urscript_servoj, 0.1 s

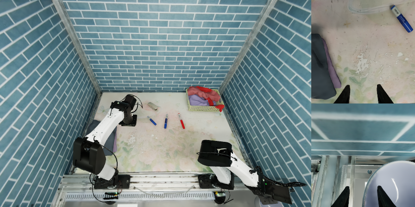R joints -115 50 18 -17 -15 -22, -62 -543 72, -3 -68 -73, -100 -3 7, 42. L joints -18 88 77 -67 -3 -15, 302 216 169, 21 -1 -98, -4 -100 0, 42. Camera -125 69 895, 64 -2 -77, -1 -100 2
servoj([-2.0122, 0.8704, 0.3085, -0.2973, -0.2685, -0.3905]) # right
rq_move(143) # right
servoj([-0.3074, 1.5440, 1.3501, -1.1708, -0.0509, -0.2633]) # left
rq_move(142) # left

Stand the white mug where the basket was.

servoj([-2.0096, 0.8655, 0.2920, -0.2799, -0.2528, -0.3796]) # right
rq_move(140) # right
servoj([-0.2502, 1.3746, 1.1977, -1.0625, -0.0082, -0.0001]) # left
rq_move(139) # left
